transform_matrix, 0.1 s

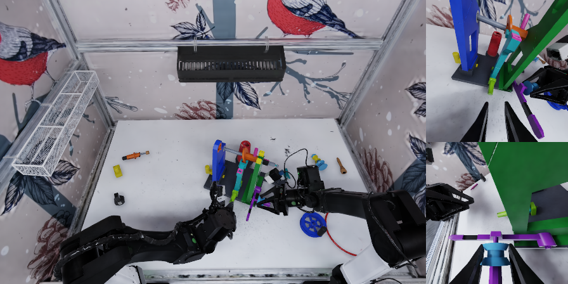R 271 -99 85, 12 90 -43, 85 -31 -42, 40. L 246 22 115, 82 -37 -43, -27 -92 27, 26. Camera -126 71 876, 65 0 -76, -1 -100 0
right matrix: 0.515 0.849 0.119 0.271 0.312 -0.315 0.896 -0.099 0.798 -0.424 -0.427 0.085; gripper: 0.040
left matrix: 0.500 -0.271 0.823 0.246 0.106 -0.923 -0.369 0.022 0.859 0.272 -0.433 0.115; gripper: 0.026

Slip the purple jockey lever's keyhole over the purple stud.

right matrix: 0.502 0.853 0.142 0.264 0.308 -0.330 0.892 -0.095 0.808 -0.404 -0.429 0.070; gripper: 0.037
left matrix: 0.500 -0.271 0.823 0.246 0.108 -0.923 -0.369 0.022 0.860 0.273 -0.432 0.115; gripper: 0.025
